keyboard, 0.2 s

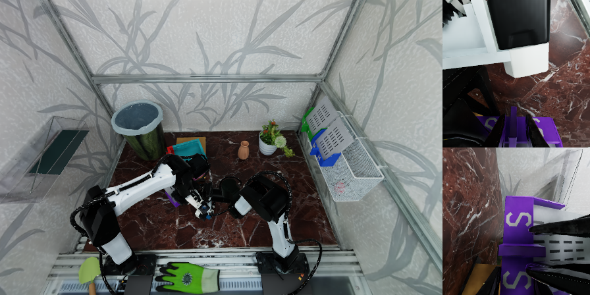R -132 772 377, -99 5 14, -5 -100 4, 32. L -137 749 332, 0 100 0, -66 0 -75, 21. Camera 893, 0 77 64, 100 0 0

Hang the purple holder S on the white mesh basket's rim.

R> s1 x14 L> d1 r18 s3
